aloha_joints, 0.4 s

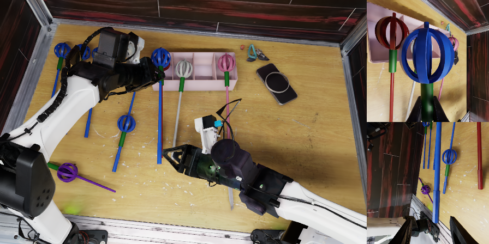R joints 54 68 38 5 -9 68, 200 22 190, 39 82 -42, 10 -49 -87, 50. L joints -20 105 86 -28 27 -38, 433 62 182, 40 -64 -65, -5 -73 68, 15. Camera 1 6 846, 40 -2 -92, 0 -100 2
[-0.353, 1.834, 1.498, -0.491, 0.472, -0.663, 0.16, 0.940, 1.193, 0.669, 0.086, -0.155, 1.191, 0.53]

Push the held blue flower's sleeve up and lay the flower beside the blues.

[-0.308, 2.012, 1.914, -0.977, 0.143, -0.307, 0.14, 0.885, 1.132, 0.671, -0.004, -0.186, 1.178, 0.54]
